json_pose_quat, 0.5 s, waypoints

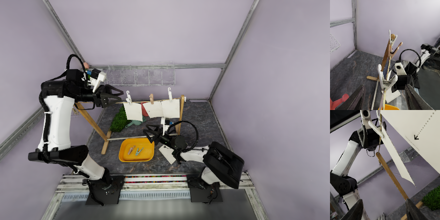R 219 37 306, 34 85 40, 83 -6 -56, 62. L 304 151 472, 12 -98 -16, -96 -16 23, 58. Camera -49 -63 792, 64 0 -77, -1 -100 0
{"right": {"position": [0.219, 0.037, 0.306], "rotation": [0.670, -0.527, -0.145, -0.502], "gripper": 0.062}, "left": {"position": [0.304, 0.151, 0.472], "rotation": [0.485, 0.626, -0.432, 0.432], "gripper": 0.058}}

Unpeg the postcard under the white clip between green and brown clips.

{"left": {"position": [0.302, 0.104, 0.461], "rotation": [0.501, 0.616, -0.467, 0.388], "gripper": 0.060}}
